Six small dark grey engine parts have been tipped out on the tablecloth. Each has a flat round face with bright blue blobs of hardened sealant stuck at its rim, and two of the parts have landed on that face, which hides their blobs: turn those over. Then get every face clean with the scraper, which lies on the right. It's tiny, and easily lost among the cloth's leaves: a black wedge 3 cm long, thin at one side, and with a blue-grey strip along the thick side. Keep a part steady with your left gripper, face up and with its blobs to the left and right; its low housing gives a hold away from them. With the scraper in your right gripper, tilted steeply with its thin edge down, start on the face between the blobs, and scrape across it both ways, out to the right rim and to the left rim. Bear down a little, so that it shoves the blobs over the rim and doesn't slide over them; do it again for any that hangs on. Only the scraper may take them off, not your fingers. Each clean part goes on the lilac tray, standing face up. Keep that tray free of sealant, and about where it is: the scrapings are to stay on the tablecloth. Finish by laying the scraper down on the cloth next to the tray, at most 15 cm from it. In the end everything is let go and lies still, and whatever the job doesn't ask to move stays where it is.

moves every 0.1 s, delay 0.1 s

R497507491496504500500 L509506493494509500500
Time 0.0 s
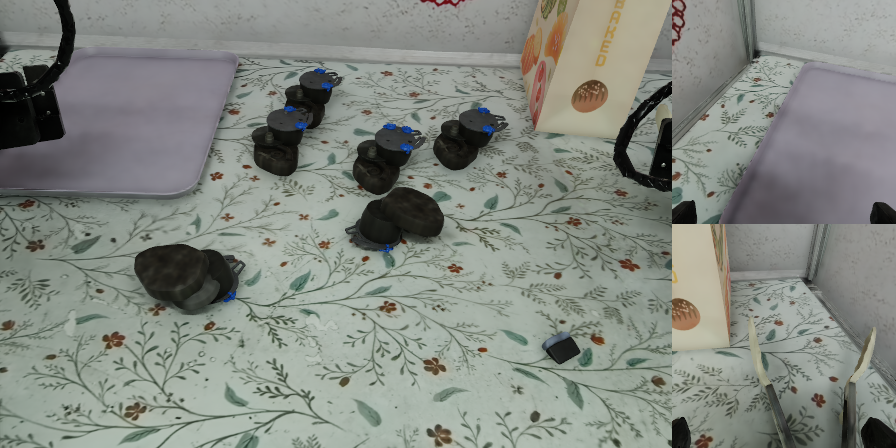C541 R601580378532528590595492469093 L415576382470533590595498532092

R495513482492507501500 L518513486489517499500
R476509476490508501500 L524501479487528500500
R462501473491508501500 L528487477488536500500
R448497471492506501500 L529478472489540500500
R447497470492507500500 L531476470489542500500
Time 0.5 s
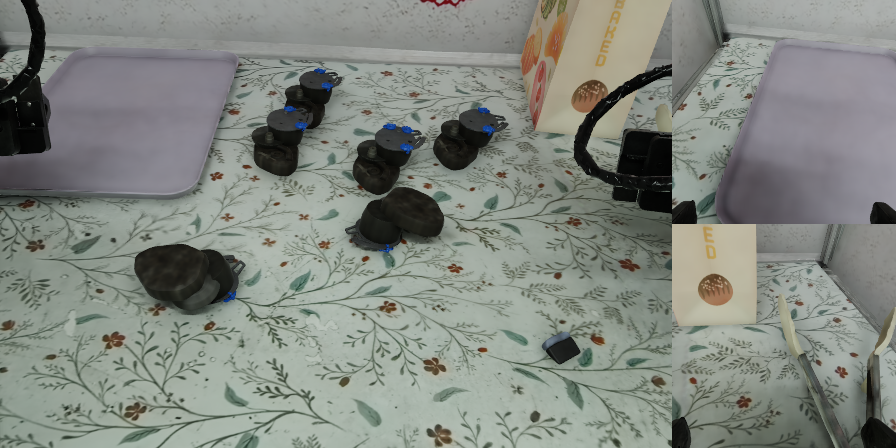C541 R584580372529536589596491473093 L418573375494543590600499507092

R448502468490507498500 L529475471490540500500
R449507467488507496500 L526474471491538500500
R450505467489507496500 L517481481494527500500
R450503468490507496500 L508486489496518501500
R451499468491506496500 L507494494498511500500
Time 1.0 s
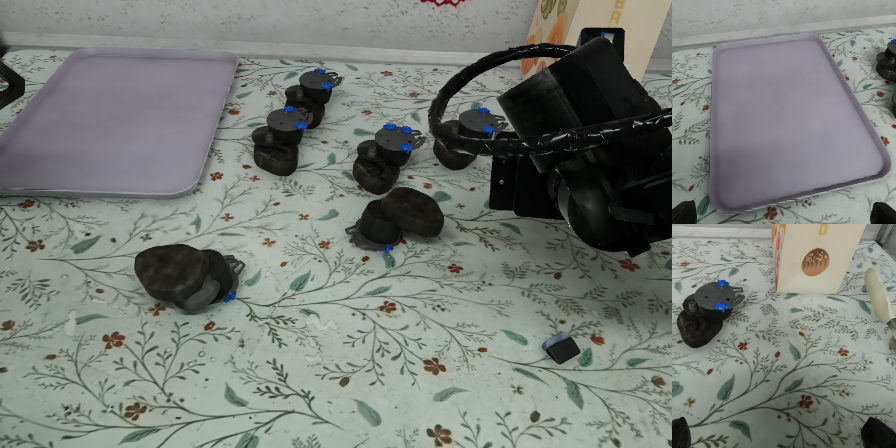C541 R551579363521548585598492481093 L421562368522550584597500474092

R451496469492505496500 L505496497499507500500
R450497469491504495500 L505495498501505499500
R449499469491503495500 L503493500501504499500
R449499469491502494500 L503492501502504500500
R449499469490501494500 L502492501502503500500
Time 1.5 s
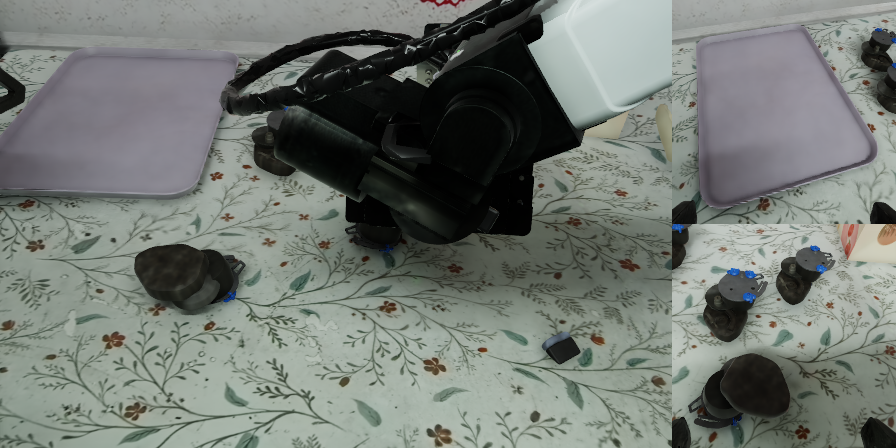C541 R522577354516557581599493485093 L422563367525552582596499471092

R449498469490501493500 L501493501502503500500
R449498469490500493500 L501495501
R450499470490500492500 L501497501
R452500470490499492500
R457503474491499492500
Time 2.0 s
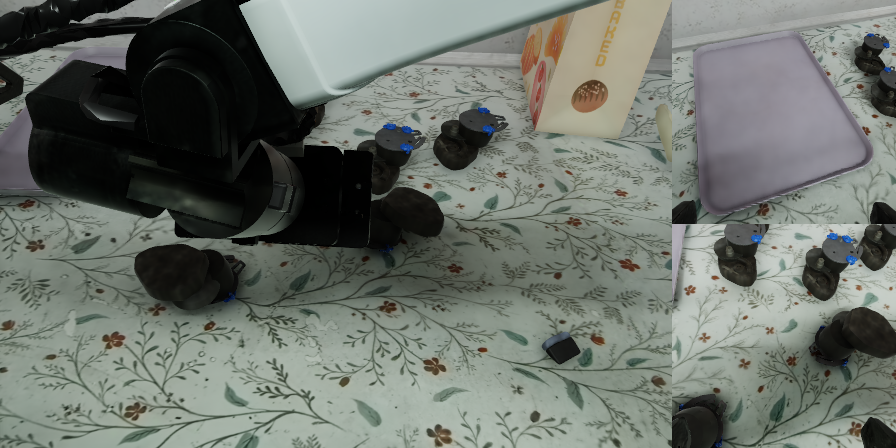C541 R490575344510566575599496491093 L422561367528550582595500468092

R462507476491498492500
R471514480492498492500
R476518484493497493500
R485526488495497494500
R489530492496497496500
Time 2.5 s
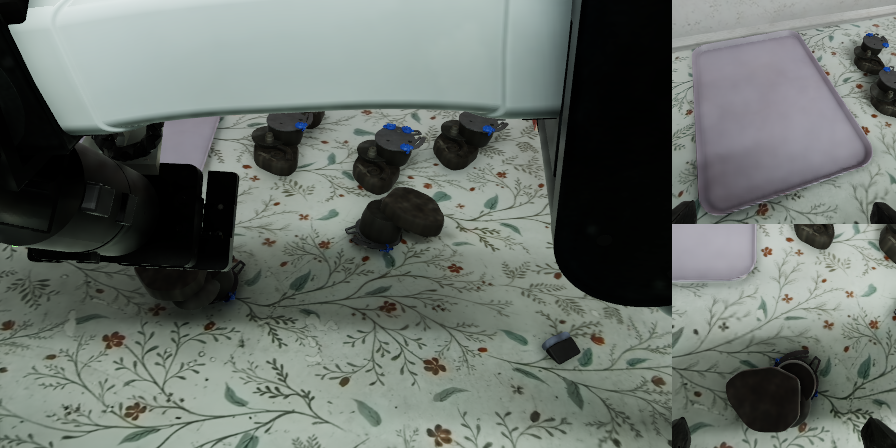C541 R467579337503573568600499496093 L423561367528550582595500468092

R501521496498498495500
R506510500500500496500
R509504501501500495500
R509501501501500496500
R509499500501500496500
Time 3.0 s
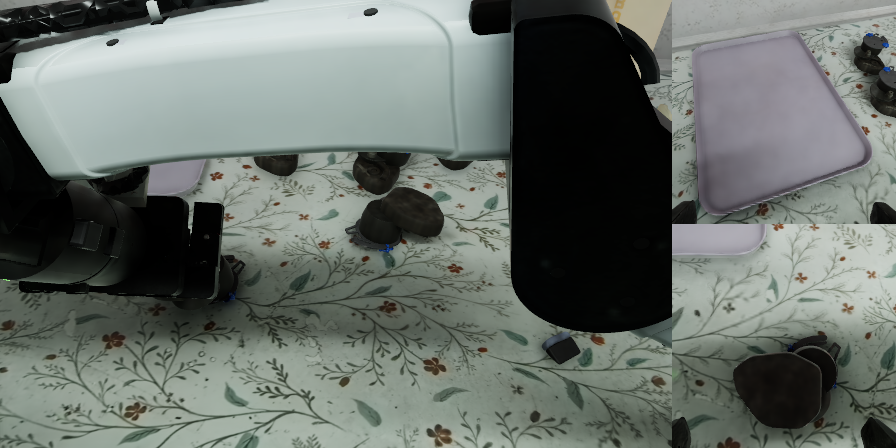C541 R466585337503575566600498497093 L423561367528550582595500468092

R509499499501500496500
R508495499501500496500
R508495500501500496500
R507495501501500497500
R506495501
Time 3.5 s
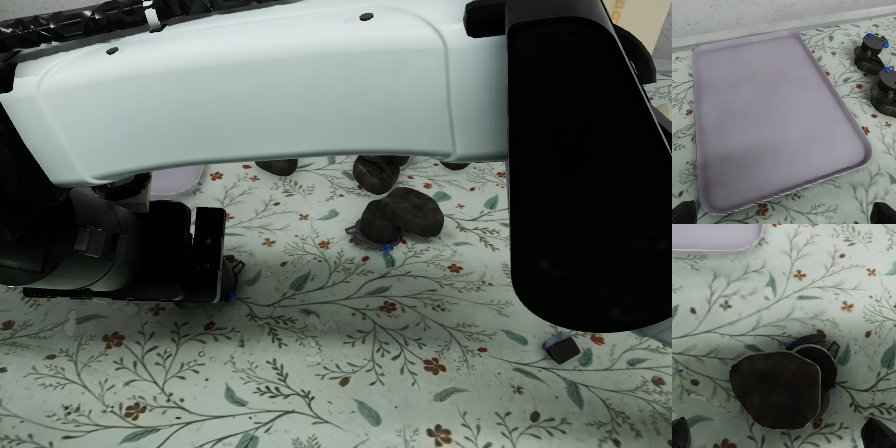C541 R467586336504575566600497497093 L422561367528550582595500468092

R505495500
R504495500
R502494501
R501493502
R500493502
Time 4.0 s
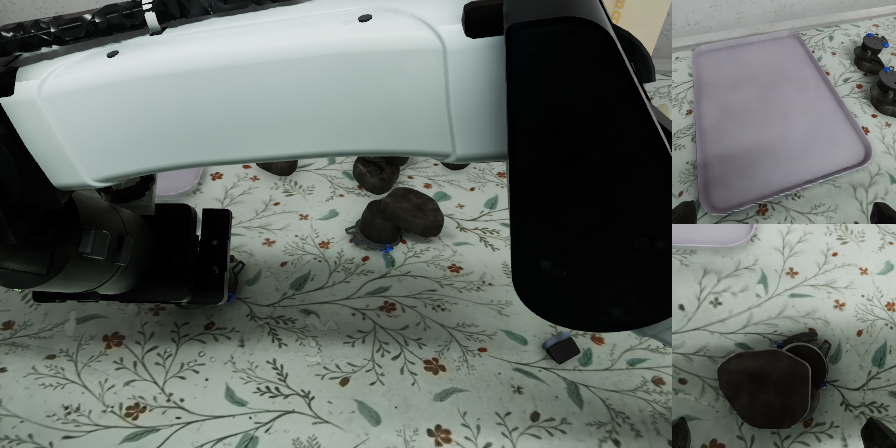C541 R468586336506575566600494497093 L422561367528550582595500468092

R499495501
R499498501
hold
hold
hold
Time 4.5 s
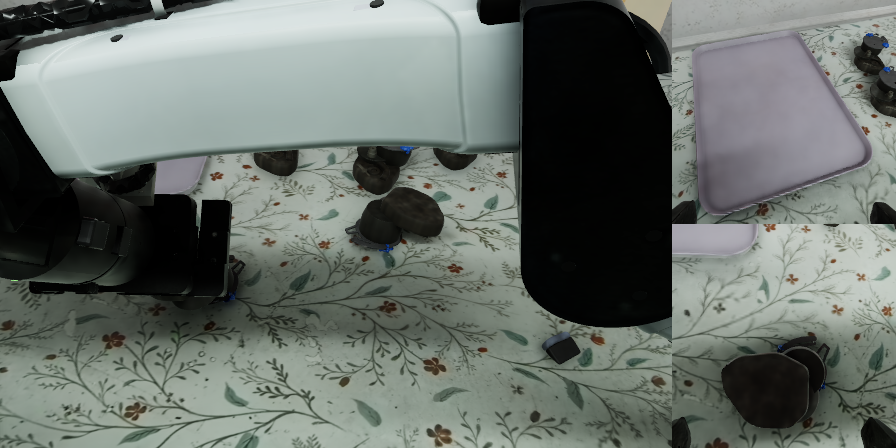C541 R468584336506575566600495497093 L422561367528550582595500468092

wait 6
R499510503500500499500
R498519506500499498500
R495525512500498498495
R494532517499498498495
R496536523499499497494
R498539527499500497500
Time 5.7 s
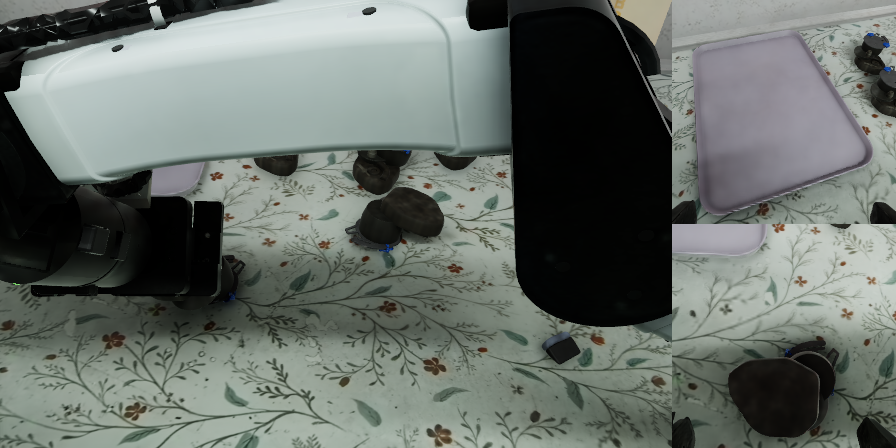C541 R466587339504574567600495499087 L422561367528550582595500468092

R499528521499501498500
R498516513500501500500
R498510506
R497508503
R498509503
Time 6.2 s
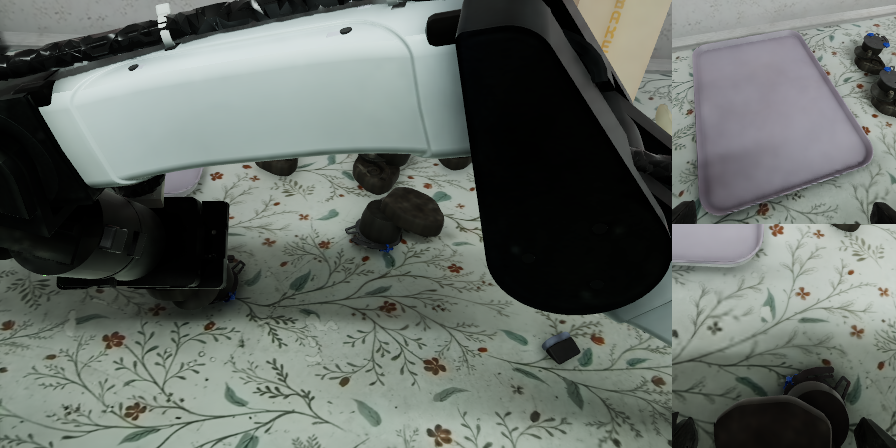C541 R467591344505574567600494498085 L422561367528550582595500468092

R498509503
R498509503
R499509503
R499509503
R500508502
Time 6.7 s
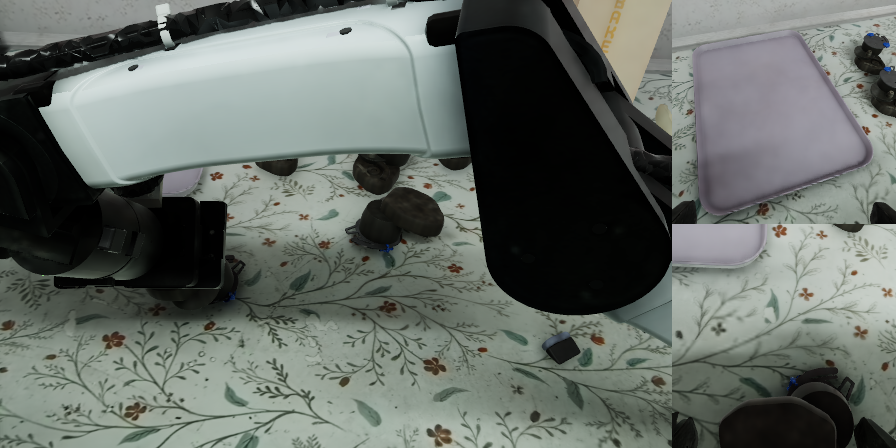C541 R466591345504574567600495499085 L422561367528550582595500468092

R501507502
R501504501
hold
hold
hold
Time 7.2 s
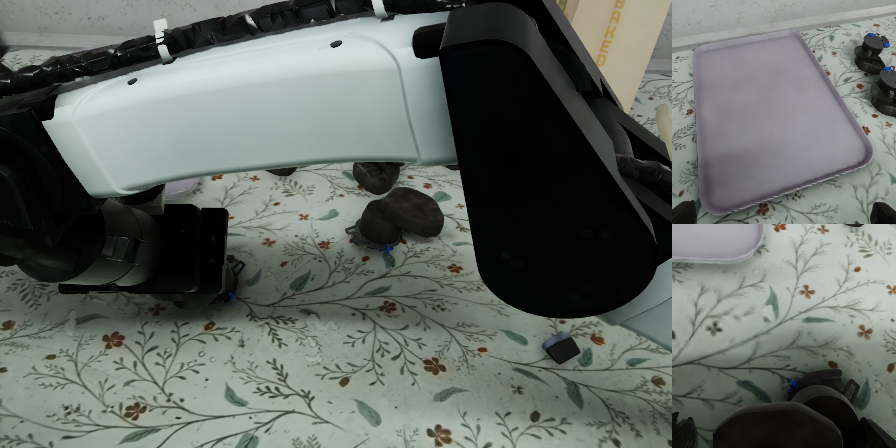C541 R466593345505574567600494498085 L422561367528550582595500468092

hold
R500499500500500500460
R500499500500500500460
R500499500499500500460
R500499500500500500460
R500500500500500500460
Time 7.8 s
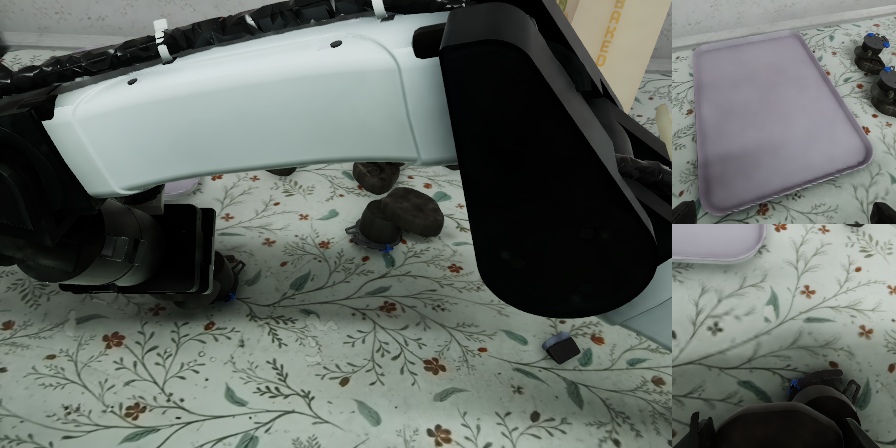C541 R466593345505574567600494498066 L422561367528550582595500468092

R496481504503500504490 L502506497493497495500
R492463509507501508490 L505513494487494491500
R496456509508501506490 L513514491479492485500
R499449509508501505490 L523515488473492480500
R495440512512501511490 L529512487470493477500
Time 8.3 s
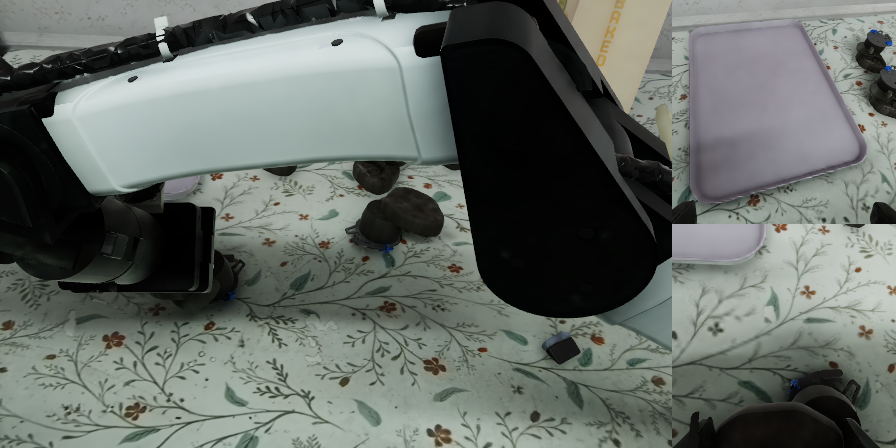C541 R466592345505574567600495498066 L425562367529558577596487474092

R491433516515500518490 L531511486468493476500
R495427519519500525490 L534511484467493474495
R498413523524501532490 L536509483467494473495
R501408525526501536490 L537508482467494473495
R500405527529502538490 L537506482467495473500
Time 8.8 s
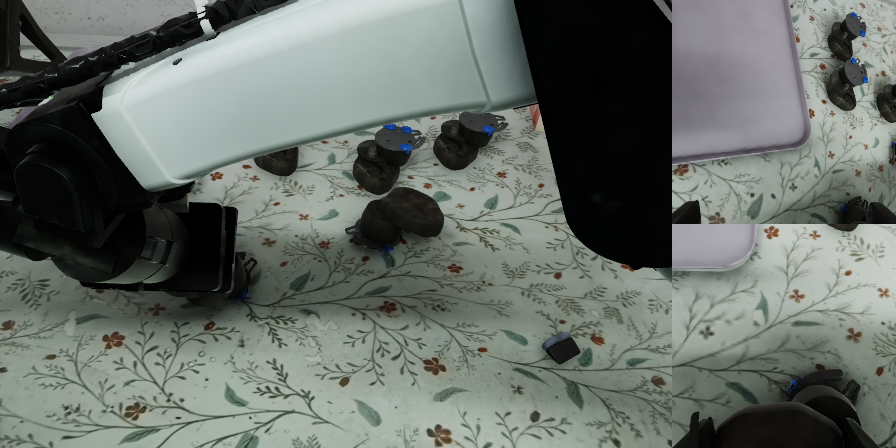C541 R471590346497571570600504500066 L435562367541571558589457489087

R499406527529503539490 L539505482467495473500
R499406526529503539490 L539503482467495473500
R500407525529503539490 L539502482467495473500
R502406524529504540490 L539501482467495473500
R503403524529504542490 L539500482467495472495
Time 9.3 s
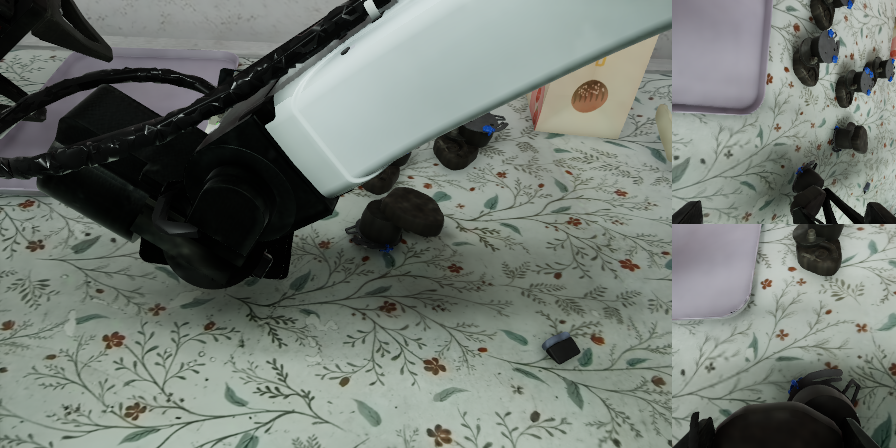C541 R479585349482559578597522505066 L446562366556573538576436510086

R503401523528504544490 L539498482466495472495
R502399521528503545490 L538497483466495472500
R502397520527502547490 L538495483466495472500
R503396518527502548490 L538494483466495472500
R506395517527502549490 L538493483466495472500
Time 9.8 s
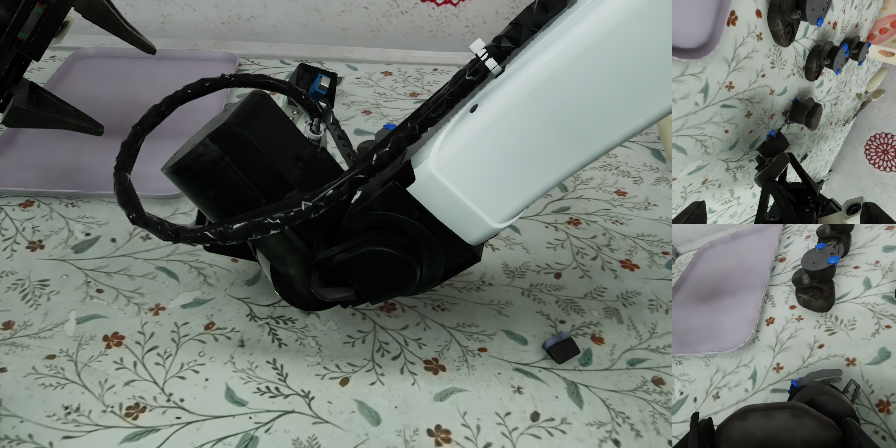C541 R486581353469542585591539514066 L457562365573565519556426538082

R506405517525502546490 L537492485466495472495
R506415515524501543490 L537491486465495472495
R503421512520501538490 L534495486467496473500
R499428509517501533490 L532498487469496474500
R493432506514500530490 L524496486476498480500
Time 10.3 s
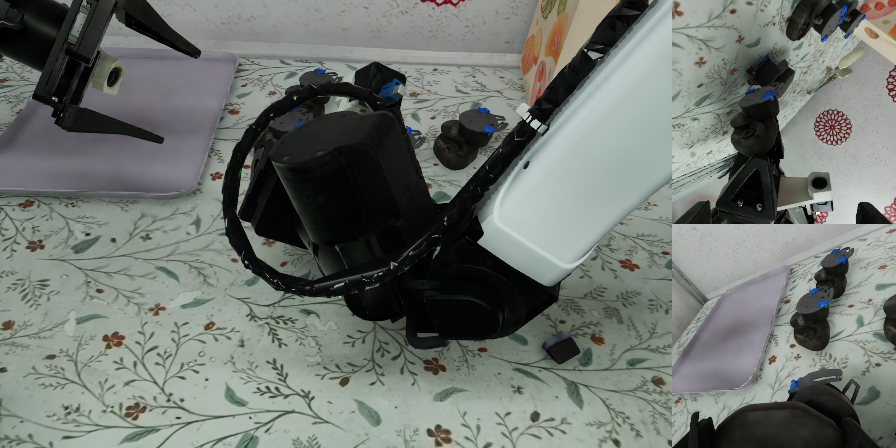C541 R494577358465524590584551520066 L470563364589546504532432565077

R491435503512500528490 L518493485482499485500
R491437502511500527490 L511492486486499490500
R492439502511500526490 L508494487488499492500
R492439502511500526490 L506496487489500493500
R492439502511500526490 L506497487490500494500
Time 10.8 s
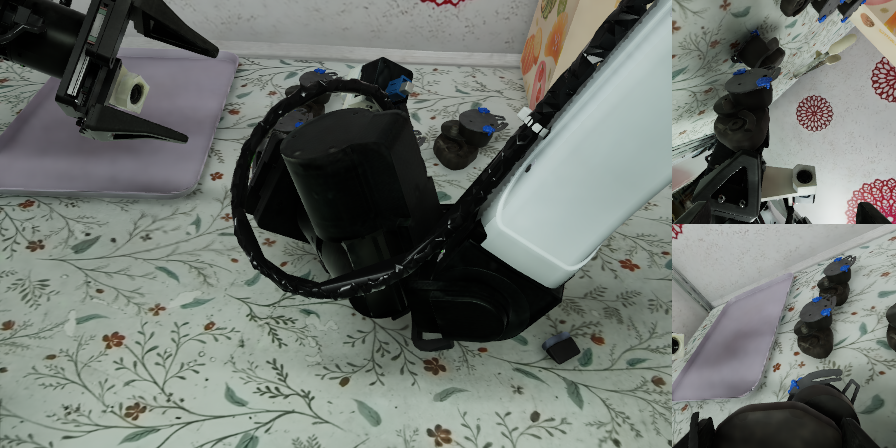C541 R493576359464522591583552520066 L473562364592539502527434571077

R492440502511500526490 L506497487491500494500
R493443502510500525490 L506497487490500494500
R494447502509500523490 L505498488491500495500
R495452501508500521490 L503498490493500496500
R496460501507500518490 L501499494496500498500
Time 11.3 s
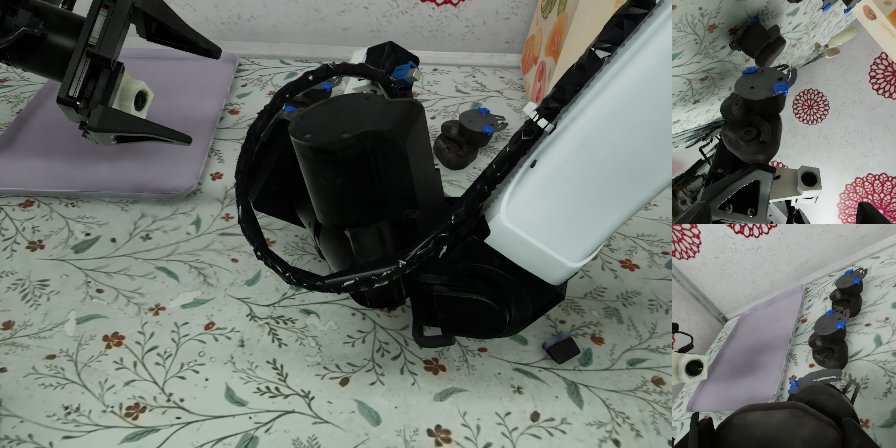C541 R492568359462514591578558523066 L474561361594535500524438575077

R496470501505500514490 L501500497
R496479501504500511490
R496485500503499508490
R496487500502499507490
R496491500502499505490
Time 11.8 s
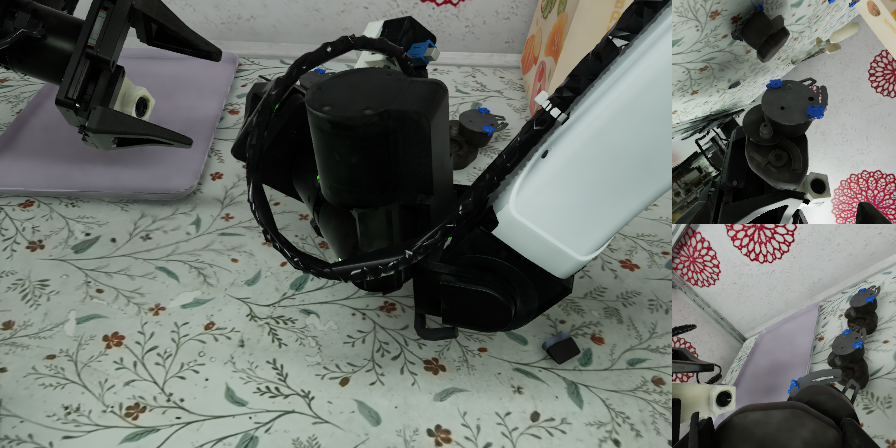C541 R492562359462506592572565525066 L474561360594534499523439576077

R496495500501499503490
R497497500
R497500500
R498503499
R499504499
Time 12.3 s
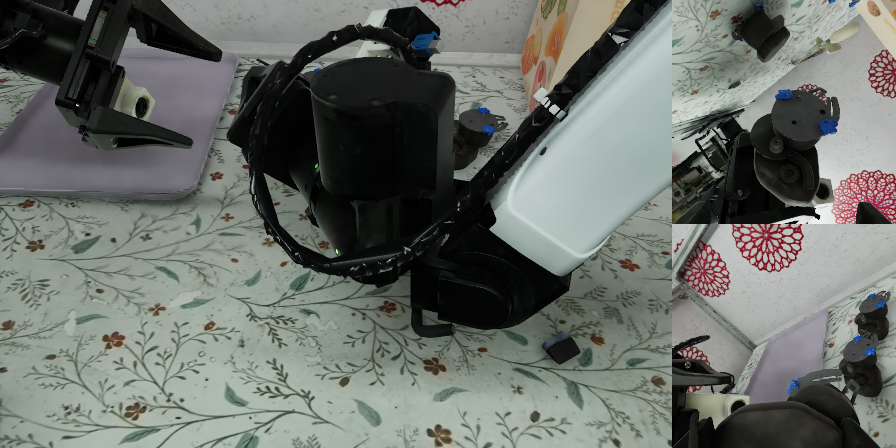C541 R492560360462503592569567526066 L474561360594534499523439576077

R499504499
R499504499
R499504499
R499504499
R499504499
R499504499
R499504499 L503498502502499501500
R499503500 L507495506504498501500
R499503500 L518497506504498502495
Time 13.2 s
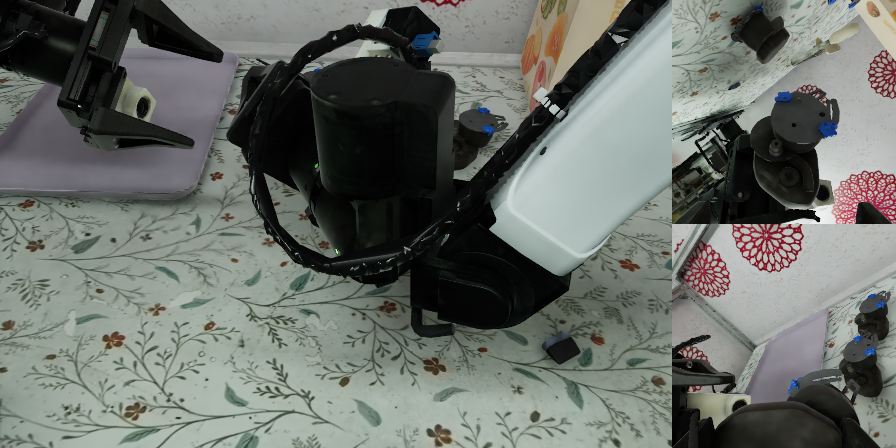C541 R492560360462503592569567526066 L475562361594534499523439576077

R499503500 L525498508504498503495
R499503500 L531501505503499503495
R500503500 L531502505502499503500
R500503500 L523505503501500502500
R500503500 L516506502499500501500
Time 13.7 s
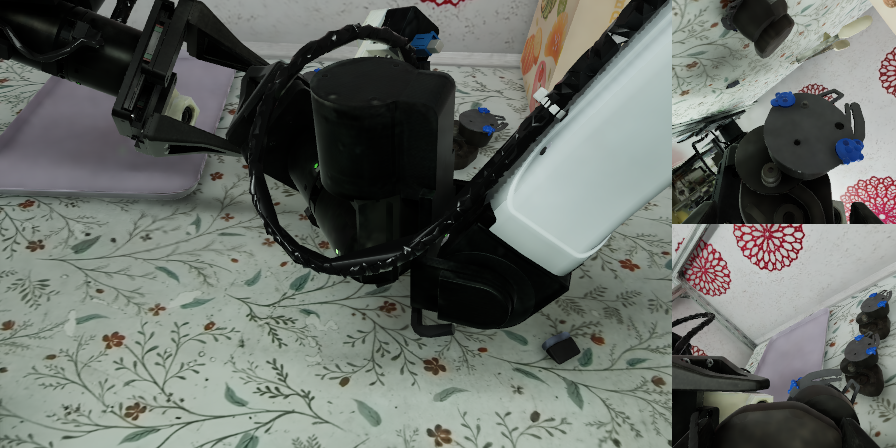C541 R491560360461503592569567526066 L487563358593535496526440576070

R500503500 L507504504
R500503500 L502503505
R500503500 L500501506
R500502500 L499501505
R500502500 L499501505
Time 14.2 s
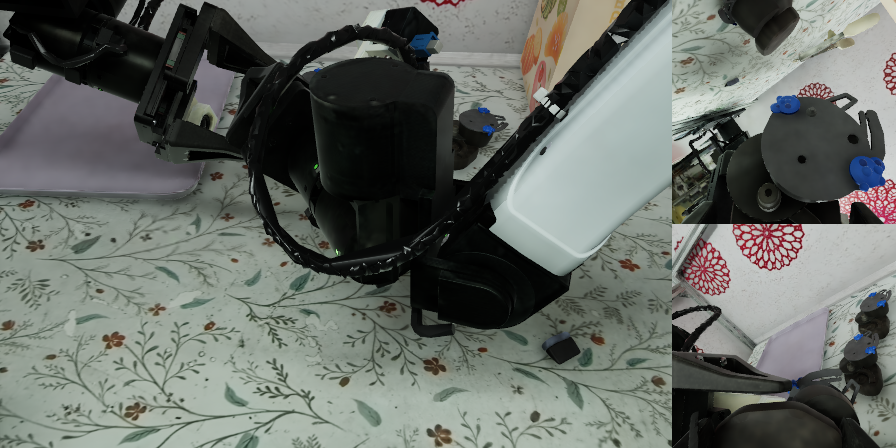C541 R491560360461504592570567526066 L490564358594535495526442577070

L499501505
L499501504
L499501503
L499501502
hold
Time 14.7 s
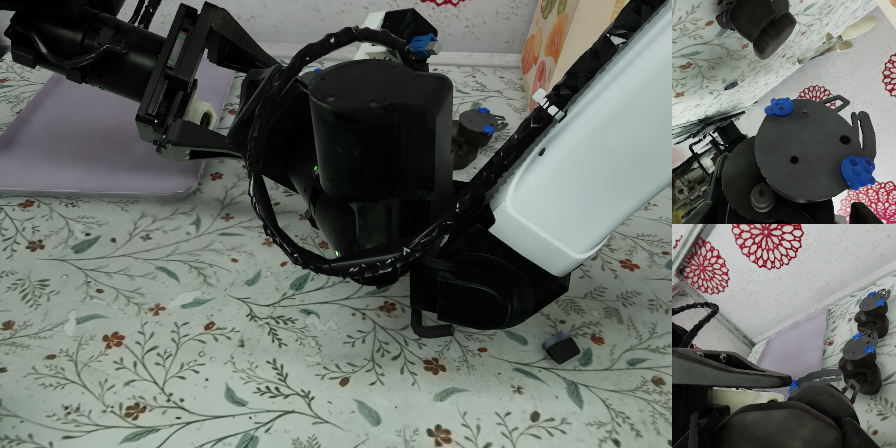C541 R491560360462504592570566526066 L490564358593536496526441576070

hold
hold
L500500501500500500460
L500500500500500500460
L500499501501500499460
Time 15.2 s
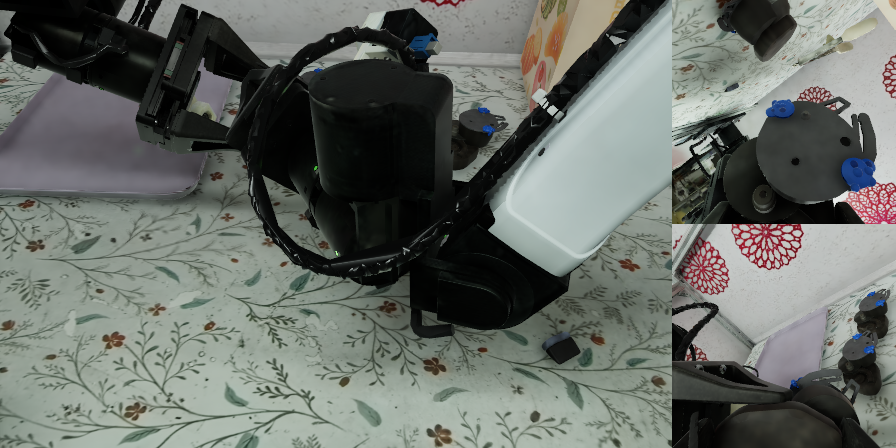C541 R491560360462504592570567526066 L490564358593536496526441576054

L500499501500500499460
L500499501500500499460
R502516499497499494517 L503486502504502495490
R504533498494499488517 L505473504508503491490
R508520493496501492516 L505473504507503491490
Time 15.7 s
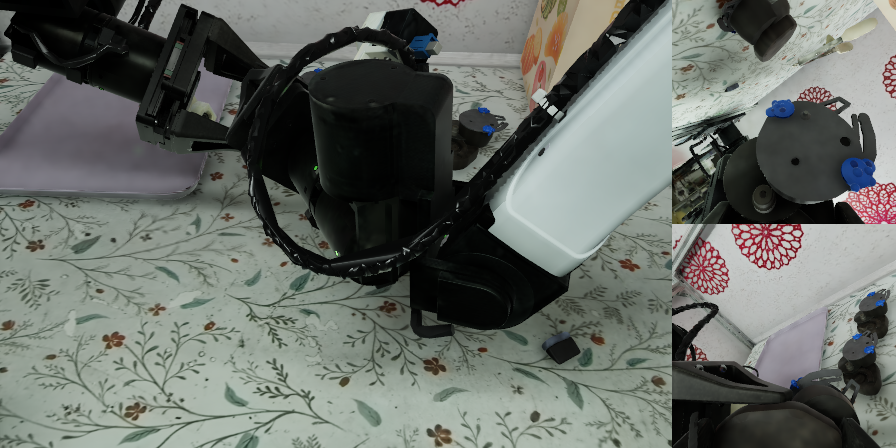C541 R491559360462502592568568527081 L489565359592538497527442577054

R514514486497502493500 L506470503507504489490
R518515477499498488500 L504478499512506492490
R521522467499494482500 L502486495515507495490
R519543470500486469500 L500490496527510496490
R514557476500480459500 L500491497536513497490
